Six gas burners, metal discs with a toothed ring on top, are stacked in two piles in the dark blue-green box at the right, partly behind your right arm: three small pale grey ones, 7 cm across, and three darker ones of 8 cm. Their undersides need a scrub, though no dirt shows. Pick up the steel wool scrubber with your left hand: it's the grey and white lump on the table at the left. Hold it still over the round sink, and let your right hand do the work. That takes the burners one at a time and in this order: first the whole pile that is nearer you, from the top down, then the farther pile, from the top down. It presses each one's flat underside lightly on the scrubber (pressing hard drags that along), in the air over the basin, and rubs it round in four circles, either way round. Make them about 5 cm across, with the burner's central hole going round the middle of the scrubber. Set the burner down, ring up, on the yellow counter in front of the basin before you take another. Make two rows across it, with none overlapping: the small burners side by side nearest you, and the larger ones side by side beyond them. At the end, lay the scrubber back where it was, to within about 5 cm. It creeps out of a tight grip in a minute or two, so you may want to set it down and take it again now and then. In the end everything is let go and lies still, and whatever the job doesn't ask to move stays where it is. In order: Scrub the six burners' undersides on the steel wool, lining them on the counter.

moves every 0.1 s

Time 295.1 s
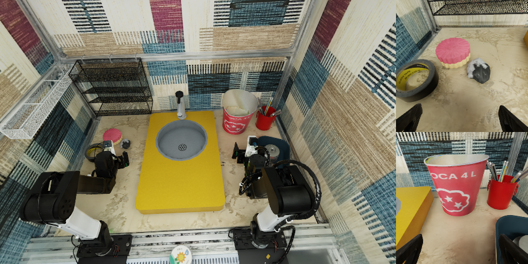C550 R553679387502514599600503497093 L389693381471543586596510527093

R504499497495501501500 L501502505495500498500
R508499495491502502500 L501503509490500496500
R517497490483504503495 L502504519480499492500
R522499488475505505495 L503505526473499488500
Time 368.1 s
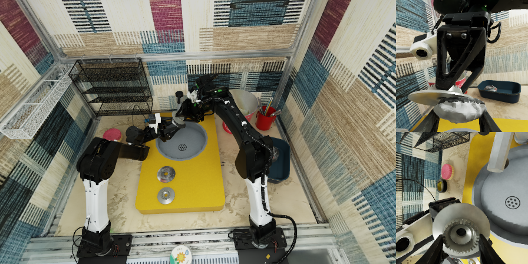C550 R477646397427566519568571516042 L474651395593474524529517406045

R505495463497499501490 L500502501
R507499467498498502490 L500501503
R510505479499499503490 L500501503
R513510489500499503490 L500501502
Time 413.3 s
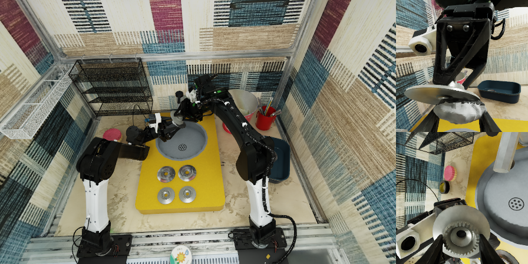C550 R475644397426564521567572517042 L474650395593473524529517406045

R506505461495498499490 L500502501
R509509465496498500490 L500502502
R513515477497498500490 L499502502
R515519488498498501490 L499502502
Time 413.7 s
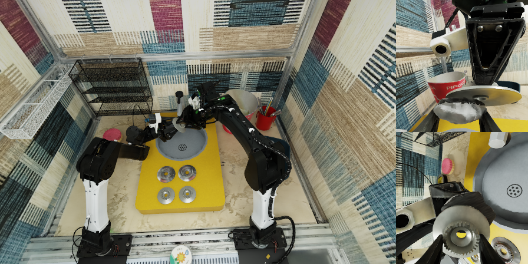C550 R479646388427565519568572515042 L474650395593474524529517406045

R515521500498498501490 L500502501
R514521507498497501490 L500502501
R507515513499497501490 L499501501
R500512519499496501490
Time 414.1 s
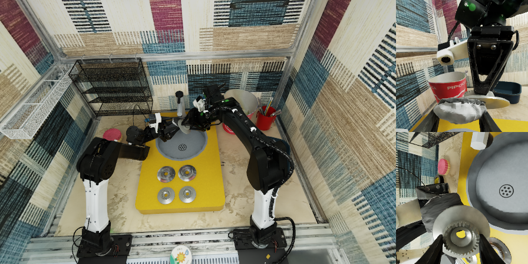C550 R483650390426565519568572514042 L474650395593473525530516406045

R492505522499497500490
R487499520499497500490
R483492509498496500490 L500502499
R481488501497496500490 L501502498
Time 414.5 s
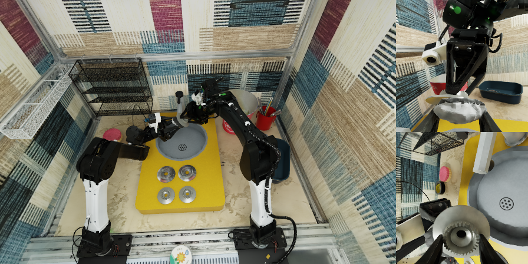C550 R480649400426564521567573516042 L474650396593473526531516406045

R480486490497497499490 L501502498
R481486482496498499490 L501502498
R487491474495499499490 L501502498
R492494470495499499490 L501502498
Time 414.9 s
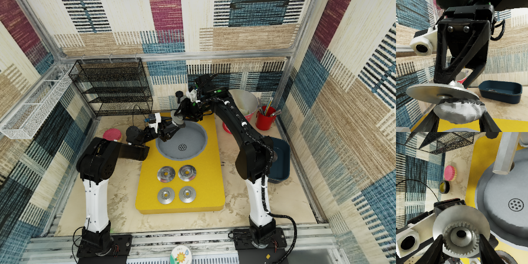C550 R475644398426564520567572517042 L474651395593473525530516406045

R500498466495499499490
R504498462497498500490
R509504467498498500490
R513510474 L500498501
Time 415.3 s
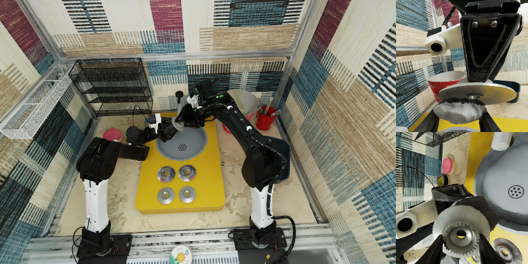C550 R477645389427566518568572515042 L474651395593474525529516406045

R515514488 L500498501
R517518497
R514517508
R511515513
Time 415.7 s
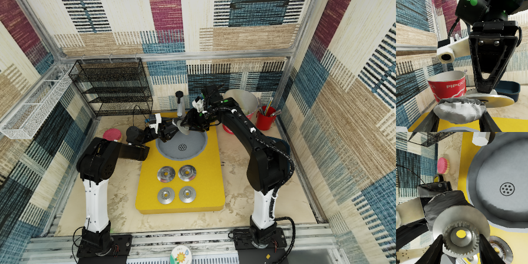C550 R483650389427566519568572513042 L474651395593474525529516406045

R502508517500497501490 L500498501
R496505522500497502490 L498498502
R489498521500497501490 L498498502
R485493515499497501490 L499499501
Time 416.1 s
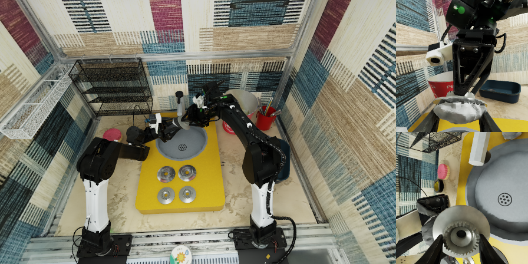C550 R482650398426564520567572515042 L474651395593474525530515406045

R482487505498497500490
R480484496497497500490
R481484485496497499490
R485487478495498499490
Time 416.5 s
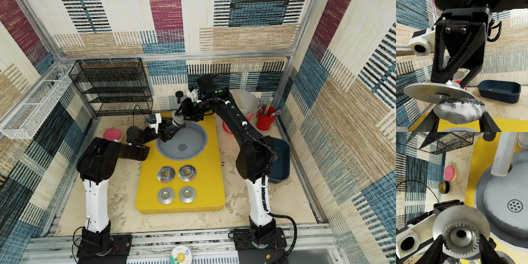C550 R476644399425563520566573518042 L474651395593474525530515406045

R493494473495500498490
R500499470495500498490
R506502466496500499490
R509503464497499500490
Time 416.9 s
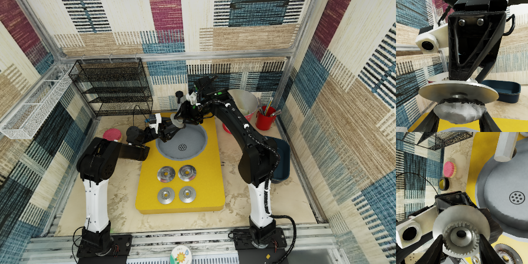C550 R476644392426565519567572516042 L474651395593474525530515406045

R512510472
R515514482
R515516495
R516518503
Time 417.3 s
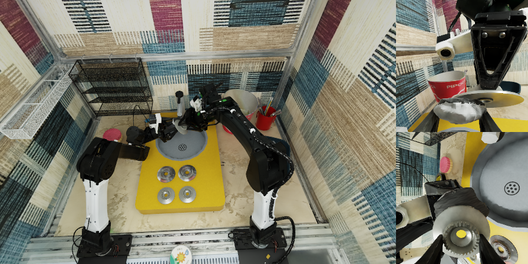C550 R481649388427565519568572514042 L474651395593474525530515406045

R511515511
R507513516500497501490
R497507521500496501490
R491502524500497501490
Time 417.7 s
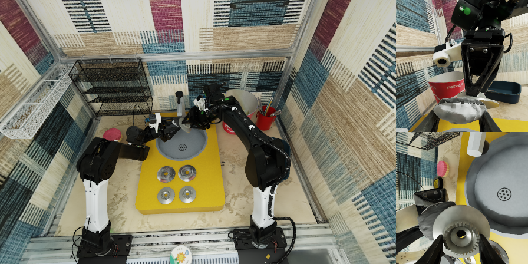C550 R483651395426565520568572514042 L474651395593474525530516406045

R485494517499497500490
R483490508498497500490
R480487497497497500490
R479485489496497499490
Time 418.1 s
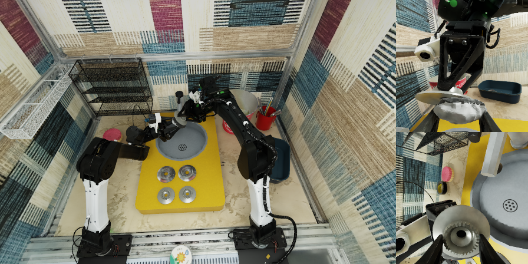C550 R478646400425563520566573517042 L474651395593473525530516406045

R484488480495498499490
R488491475495499499490
R495499479495500498490
R500500474495500499490
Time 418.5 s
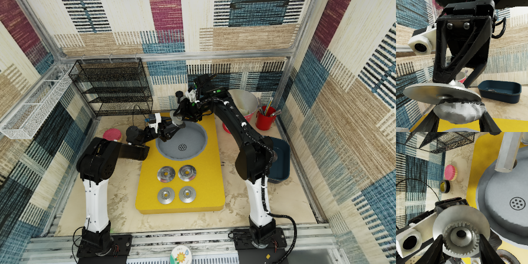C550 R475643397426564520567573517042 L474651395593474525530516406045

R501499471496499499490
R502499469496498500490
R500498476497498500490
R501500481498498500490
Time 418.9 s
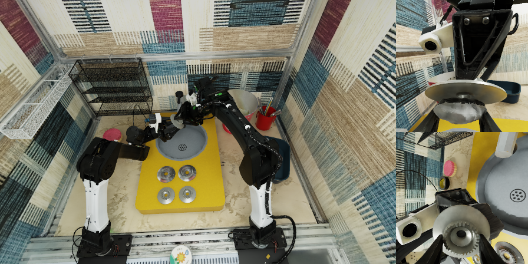C550 R476643392426565519567572515042 L474651395593474525529516406045

R502502484
R504503485
R505503484
R506504485
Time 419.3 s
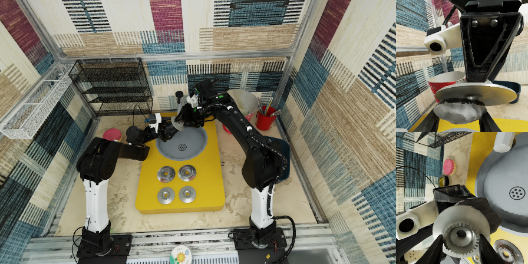C550 R477645390426565519567572516042 L474651395593474525529516406045

R506504486
R505502488
R504501490
R503500491
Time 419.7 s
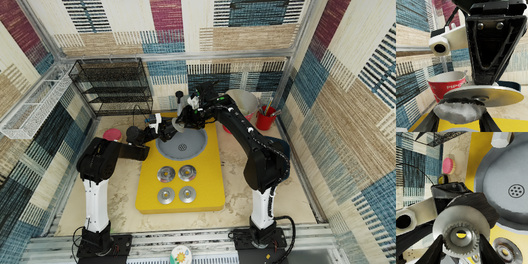C550 R477645388426565519567572515042 L474651395593474525529516406045

R503500491
R500500500500500500490
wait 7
R510493498
R519486497
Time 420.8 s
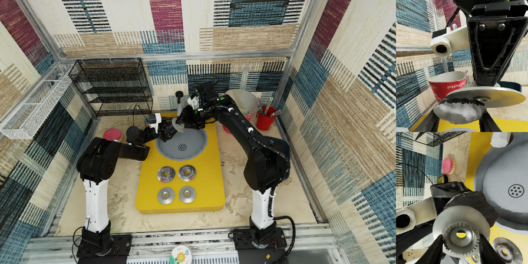C550 R478646388426565519568572515042 L474651395593473525530516406045

R531492476502496492490
R538498454505493485490
R541508434508490479490
R542518425509488475490
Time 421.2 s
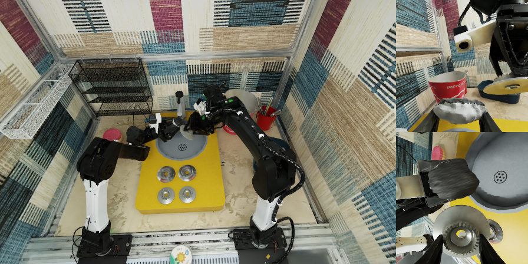C550 R488647376434574516575563521042 L475651395593473525530516406045

R538532428510487473490
R537544434510488472490
R537554441509489471490
R537556447510489471490
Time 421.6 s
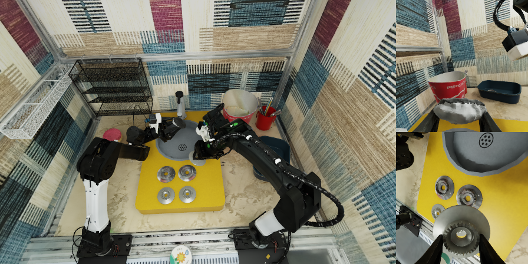C550 R498660351453587513584540536042 L475651395593473525530516406045

R536554452511490472490
R535552455513490473490
R531546463513492476490
R527540471512494479490
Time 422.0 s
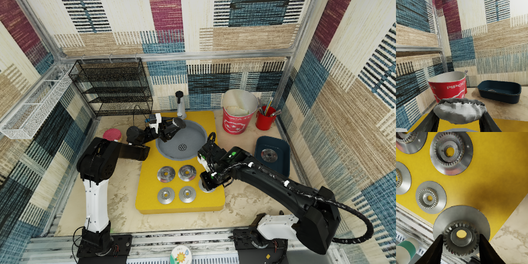C550 R507677333475596514584514552042 L475651395593473525530516406045

R518533487510498484490
R511529498509500489490
R503524509507503494490
R497523514505503497490
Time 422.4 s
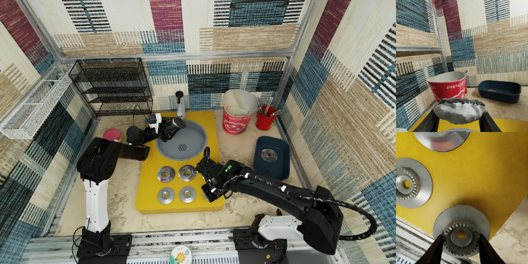C550 R510686330484597519583502556042 L475651395593473525530516406045

R494522516504503498490
R492522516503502498490
R496514512503502499530
R500508509503502499530
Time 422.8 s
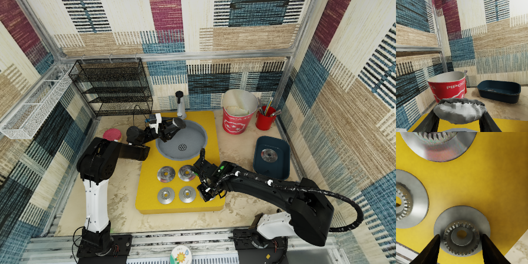C550 R507692333485597520583501556050 L475651395593474525529516406045

R504503506503502499521
R506503503502502498500
R508497501501502497500
R509491500501502497500
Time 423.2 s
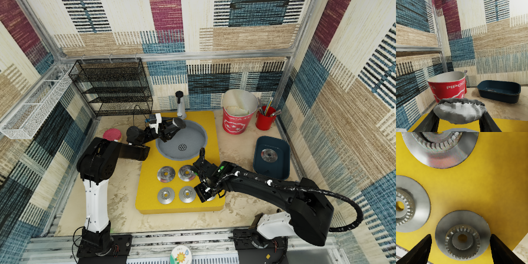C550 R506691334484596522583502555071 L475651395593474525529516406045

R510481497500502497500
R510470494
R509466494
R511469492
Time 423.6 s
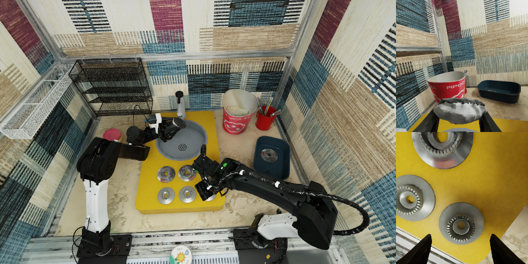C550 R507684333484596523584501555071 L475651395593474525529516406045

R511482492500501497500
R510491494499501496500
R508496497500501497500
R506496499
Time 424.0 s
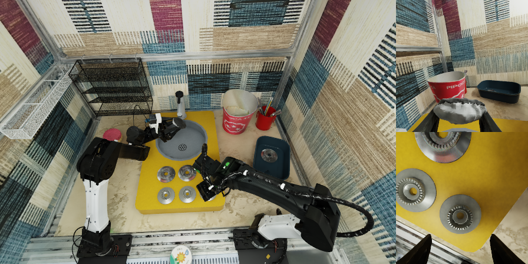C550 R509682331485597522583500555071 L475651395593474525529516406045

R504495500
R504495500
R503495500
R501496500
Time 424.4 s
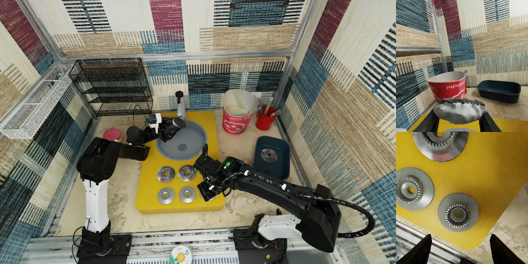C550 R510681331486597522584499554071 L475651395593474525529516406045

R500497501
hold
hold
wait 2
R511496499500503500500
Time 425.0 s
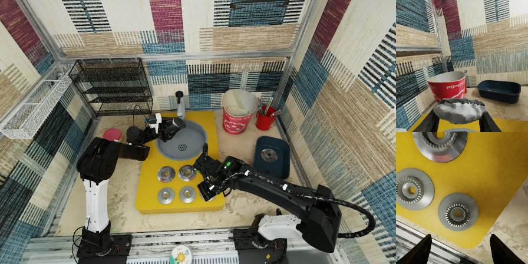C550 R510681331487596523584499554071 L475651395593474525529516406045

R522492499500507500500
R542490508500513500500
R558493518499518499500
R565501530498519498500
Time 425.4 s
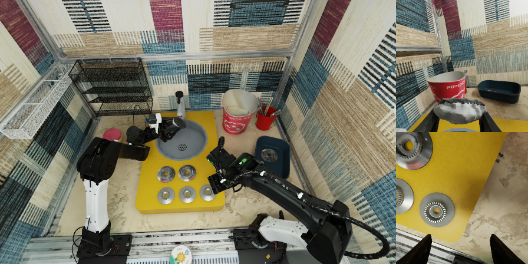C550 R520676335488595528591500541071 L475651395593474525529516406045

R563509536496516498500
R558513540495513499500
R554514544496512500500
R550510550499511501500
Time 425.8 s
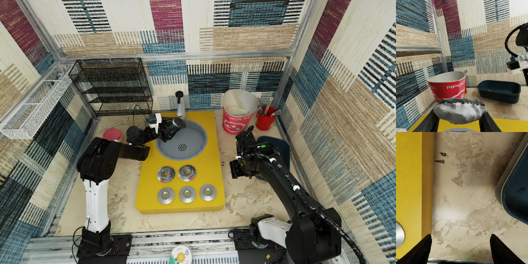C550 R545679349500597524599497511071 L475651395593474525529516406045

R549505556502511502500
R550504558503512502500
R552505559504513502500
R553506558503514502500
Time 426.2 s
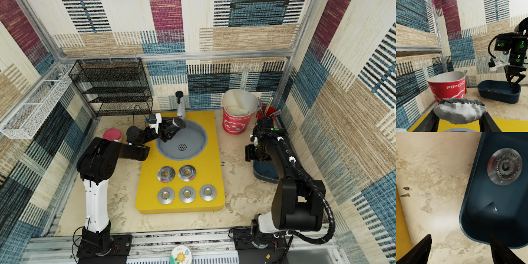C550 R564680367505597524600497491071 L475651395593474525529516406045

R554506557503515502500
R552512554503516502500
R550519549502518502500
R539534536501512502500
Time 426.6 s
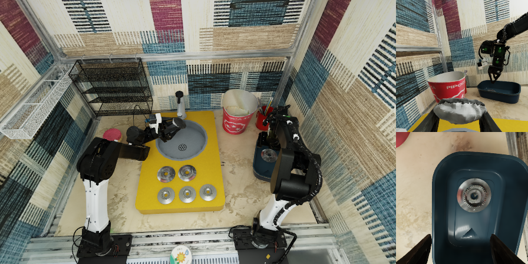C550 R581683383509597524596498473071 L475651395593474525529516406045

R531545525501507502500
R521553514501502502500
R515558508
R510554504
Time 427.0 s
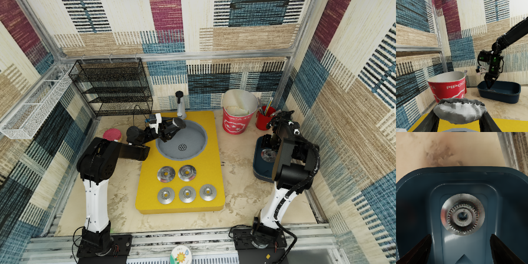C550 R588697387510597523594498467071 L475651395593474525529516406045

R506546504
R504529505502498501500
R502518504502498501500
R500513502
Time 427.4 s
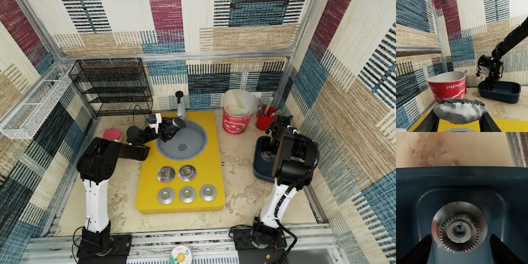C550 R590703388511596525594498467071 L475651395593474525529516406045

R499514498
R498514496499498502500
R497515496498498502500
R497513496498499502500
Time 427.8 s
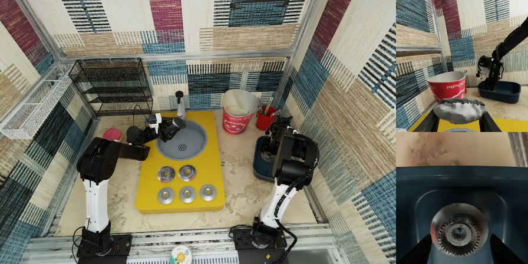C550 R590705388510596525595498468071 L475651395593474525529516406045

R498509497
R499504498
hold
hold
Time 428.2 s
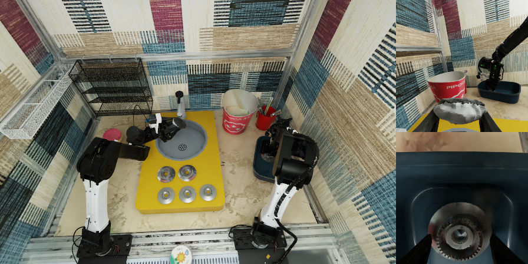C550 R590707388509597524595499469071 L475651395593474525529516406045

hold
hold
hold
R500499500500500500489
R500499500500500500489
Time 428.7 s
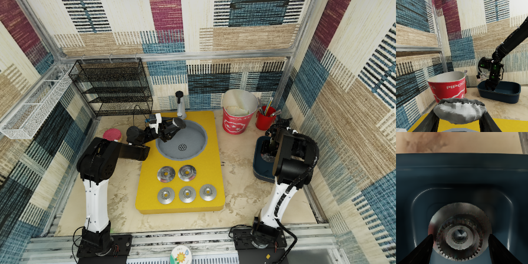C550 R590707388509597525595499469064 L475651395593474525529516406045

R500499500500500500486
R500499500500500500491
R500499500500500500472
R500499500500500500476
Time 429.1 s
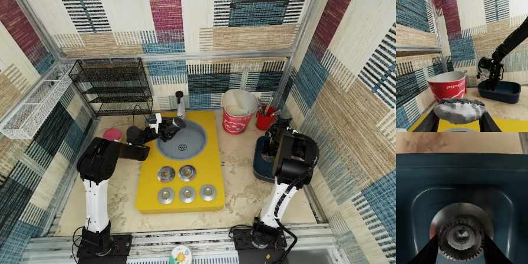C550 R590707388509597525595499469052 L475651395593474525529516406045

R500489500500500500477
R500479500500500500477
R500463500500500500477
R501447502
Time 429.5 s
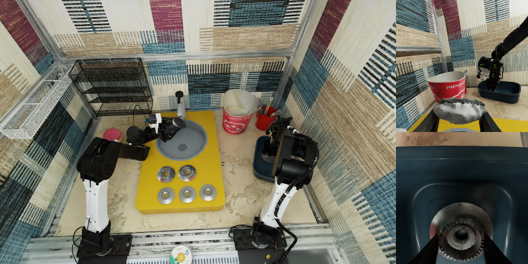C550 R589704387508597521595499469052 L475651395593474525529516406045

R499425504503500499490
R496410503503500499490
R473414500503496506490
R451426496502492513490
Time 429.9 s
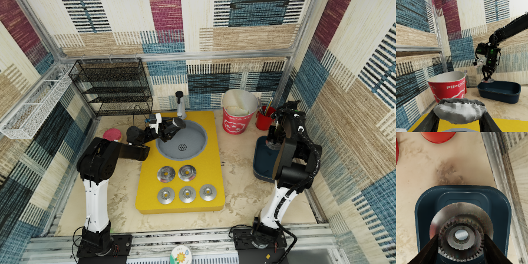C550 R590683391509596526595500469052 L475651395593474525529516406045

R426448492500488521490
R412461493500486525490
R409466494501486527490
R410463497503487527490
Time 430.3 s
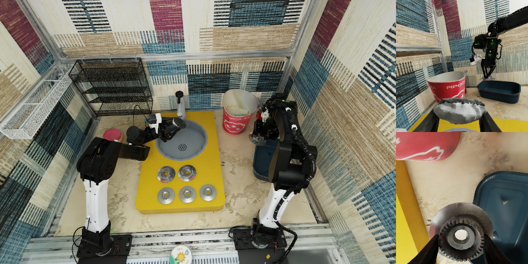C550 R564672390482595524596522485052 L475651395593474525529516406045

R411458500505488527490
R411454502506488527490
R411454502506488528490
R411455502506488529490
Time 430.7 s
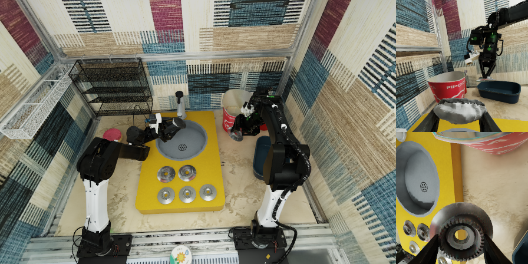C550 R541665391460589523591542497052 L475651395593474525529516406045

R412457503505487529490
R412458505505487529490
R420462509505489526490
R428469511504490524490
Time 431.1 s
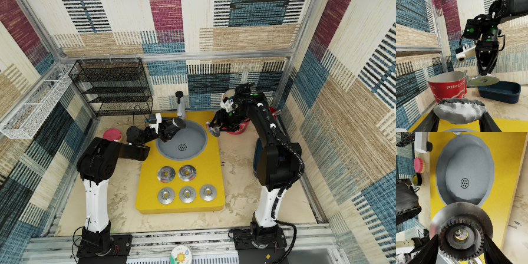C550 R512654391435574517576564511052 L475651395593474525529516406045

R440475513503494517490
R446477515503497512490
R450477516503499508490
R450477517503500506490
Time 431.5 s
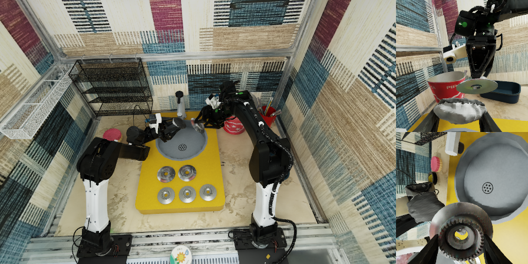C550 R496651394427567514569571515052 L475651395593474525529516406045

R457481516502501504490
R464486515502502503490
R479490511502503502490
R490492509502503501490
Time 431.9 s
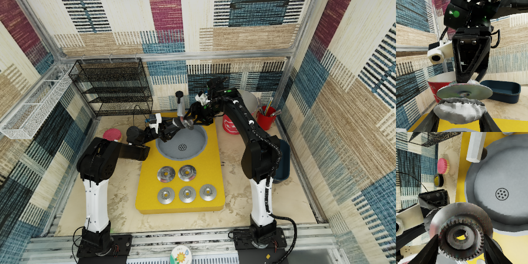C550 R486649396426566514567572514052 L475651395593474525529516406045

R495492507503502501490
R496491507503501501490
R496492506503501502490
R496492505503500502490
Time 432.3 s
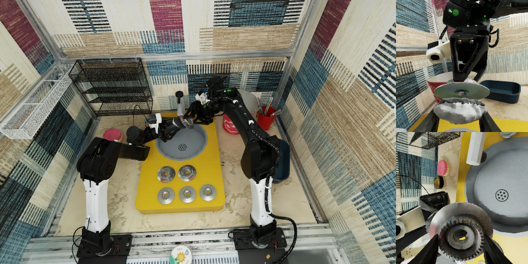C550 R486648397426566515568572514052 L475651395593474525529516406045

R496494504
R497494503
R497496502
R498499500
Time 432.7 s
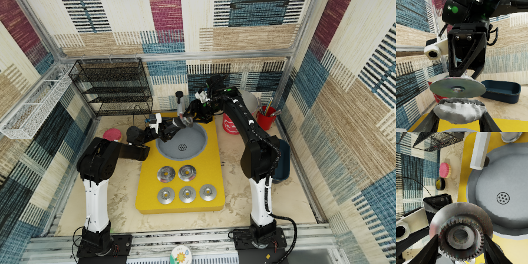C550 R486647398426565517567573515052 L475651395593474525529516406045

R498500499
hold
hold
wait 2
R488506501
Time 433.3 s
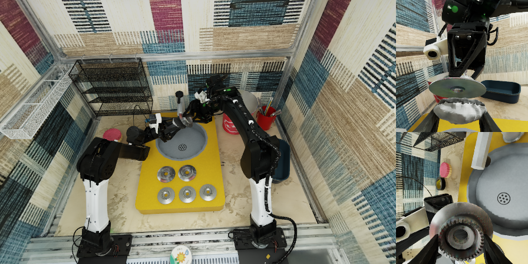C550 R485646398425565516567573515052 L475651395593474525529516406045

R475511502
R470505501
R473495501
R482485495
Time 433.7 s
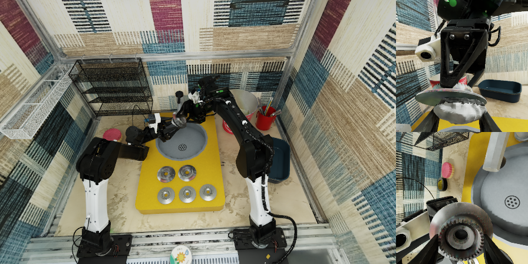C550 R477646399425564517566573517052 L473651396593474526530515406045

R484482485 L503498498
R491492475497501498490 L503498498
R496494468497501498490 L503498498
R503498463497500499490 L503498499
